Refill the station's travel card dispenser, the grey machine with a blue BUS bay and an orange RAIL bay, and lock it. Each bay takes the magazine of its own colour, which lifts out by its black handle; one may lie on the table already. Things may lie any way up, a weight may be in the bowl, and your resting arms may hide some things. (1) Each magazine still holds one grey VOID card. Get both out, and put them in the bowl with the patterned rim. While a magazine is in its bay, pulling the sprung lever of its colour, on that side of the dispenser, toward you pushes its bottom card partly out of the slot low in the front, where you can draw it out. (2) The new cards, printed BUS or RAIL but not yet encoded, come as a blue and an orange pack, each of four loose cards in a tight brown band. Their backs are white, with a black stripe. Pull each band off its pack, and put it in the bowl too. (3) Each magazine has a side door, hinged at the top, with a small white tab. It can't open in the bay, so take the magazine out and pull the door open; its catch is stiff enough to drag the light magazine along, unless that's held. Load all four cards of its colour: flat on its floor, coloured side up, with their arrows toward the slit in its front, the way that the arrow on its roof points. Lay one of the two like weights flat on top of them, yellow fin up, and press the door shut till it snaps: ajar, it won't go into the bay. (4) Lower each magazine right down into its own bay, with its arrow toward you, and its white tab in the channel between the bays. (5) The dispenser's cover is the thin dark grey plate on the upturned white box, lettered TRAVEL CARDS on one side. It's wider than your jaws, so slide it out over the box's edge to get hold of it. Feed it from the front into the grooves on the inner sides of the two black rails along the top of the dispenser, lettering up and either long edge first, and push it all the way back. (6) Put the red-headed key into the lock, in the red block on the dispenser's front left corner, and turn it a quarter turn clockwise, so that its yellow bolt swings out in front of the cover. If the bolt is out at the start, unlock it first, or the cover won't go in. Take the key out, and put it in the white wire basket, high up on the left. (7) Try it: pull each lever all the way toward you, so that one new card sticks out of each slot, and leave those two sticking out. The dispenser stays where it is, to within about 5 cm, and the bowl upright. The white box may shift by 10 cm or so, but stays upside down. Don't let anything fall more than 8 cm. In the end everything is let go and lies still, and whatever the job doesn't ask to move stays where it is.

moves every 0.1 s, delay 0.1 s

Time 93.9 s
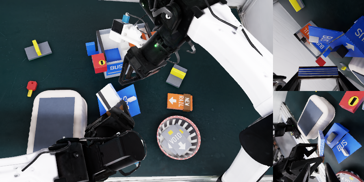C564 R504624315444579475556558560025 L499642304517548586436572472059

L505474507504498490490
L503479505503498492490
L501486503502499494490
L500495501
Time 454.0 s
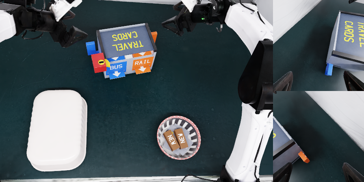C564 R542645392429557541550499587088 L468645376570557542551499414088

done
